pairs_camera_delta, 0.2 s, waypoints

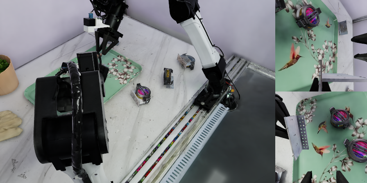R -143 -165 822, -39 91 11, -71 -38 59, 33. L -149 -64 771, -9 -26 96, 38 -90 -21, 2. Camera 648, 1 -66 -75

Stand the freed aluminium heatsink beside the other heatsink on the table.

R: position x=+20 y=-13 z=-38 rotation rx=-5.2 ry=-3.6 rz=+1.1 grip=-1 | L: position x=+2 y=-7 z=-4 rotation rx=-1.6 ry=-0.3 rz=-3.6 grip=-2
